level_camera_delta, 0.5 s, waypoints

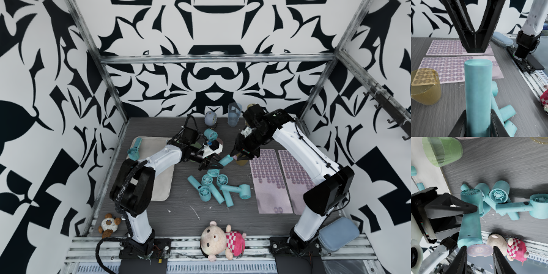R 126 644 413, -48 87 -2, 85 47 -23, 27. L 70 710 415, 92 35 -18, -16 -10 -98, 22. Camera 887, 0 78 62, 100 0 0

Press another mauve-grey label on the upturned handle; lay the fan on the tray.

R493492501504498505493 L500500500500500500489
